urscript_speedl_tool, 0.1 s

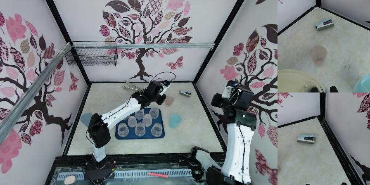R 468 517 403, 28 51 81, 94 1 -33, 30. L 171 593 478, 65 53 54, 63 3 -78, 13. Camera 878, 1 76 65, 100 -1 0

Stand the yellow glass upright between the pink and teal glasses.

speedl(in_tool([0.000, 0.000, 0.000, 0.00, 0.00, 0.00]), a=5) # right
rq_move(171) # right
speedl(in_tool([-0.044, 0.161, 0.215, -0.49, -0.39, 0.37]), a=5) # left
rq_move(255) # left
